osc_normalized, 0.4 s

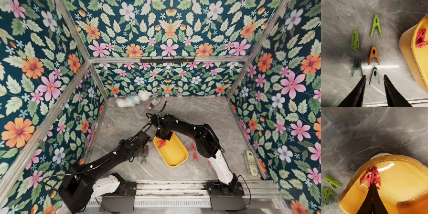R 298 41 53, 5 1 -100, -40 -92 -3, 0. L 199 181 73, 29 -7 -95, 0 -100 8, 37. Camera -109 54 904, 63 1 -77, 0 -100 -1

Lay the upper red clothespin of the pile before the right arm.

[0.000, 0.000, 0.000, 0.000, 0.000, 0.000, 1.00, 0.027, 0.014, 0.086, 0.047, 0.050, -0.006, 0.18]
